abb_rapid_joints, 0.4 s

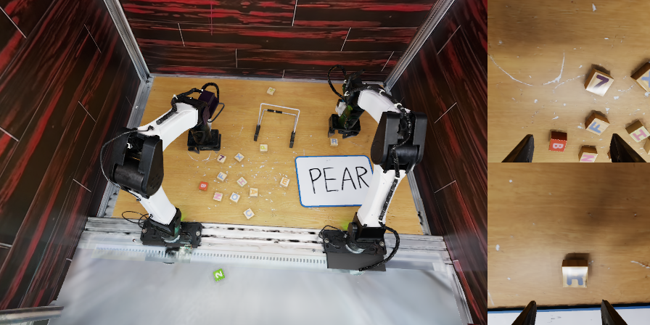R joints 1 119 92 -60 -2 4, 400 -285 61, 3 4 -100, -4 -100 -4, 56. L joints -19 95 68 -60 2 -21, 283 208 99, 3 -3 -100, 5 -100 3, 62. Camera -173 49 889, 46 3 -89, 5 -100 0
T_ROB_R: MoveAbsJ [1.1,119.0,91.6,-59.9,-2.2,4.1], vmax, fine, tool0;
T_ROB_R: g_MoveTo 55.8;
T_ROB_L: MoveAbsJ [-18.7,94.6,68.1,-60.1,1.8,-20.7], vmax, fine, tool0;
T_ROB_L: g_MoveTo 61.5;

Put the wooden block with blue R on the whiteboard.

T_ROB_R: MoveAbsJ [1.3,121.1,91.4,-58.8,0.2,4.8], vmax, fine, tool0;
T_ROB_R: g_MoveTo 55.7;
T_ROB_L: MoveAbsJ [-18.4,94.5,67.6,-61.6,0.8,-20.6], vmax, fine, tool0;
T_ROB_L: g_MoveTo 62.6;
